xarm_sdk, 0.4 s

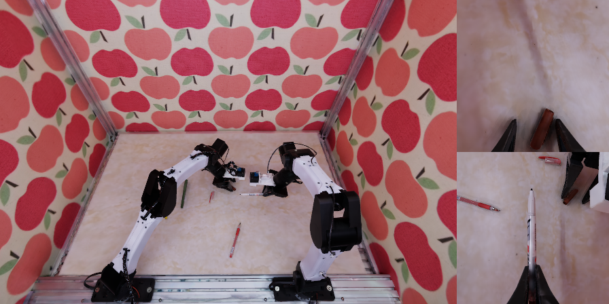R 310 -200 112, -2 45 -89, 100 0 -2, 9. L 408 -71 14, -15 -55 -82, -97 26 1, 47. Camera -117 -56 886, 64 0 -77, -1 -100 -1
right.set_servo_cartesian([310.3, -200.3, 111.9, -178.8, -26.8, 89.2])
right.set_gripper_position(80)
left.set_servo_cartesian([408.0, -70.9, 14.2, 179.5, -34.5, -104.8])
left.set_gripper_position(428)

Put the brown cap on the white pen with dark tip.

right.set_gripper_position(0)
left.set_servo_cartesian([404.9, -70.0, 11.1, 178.8, -34.3, -104.7])
left.set_gripper_position(389)
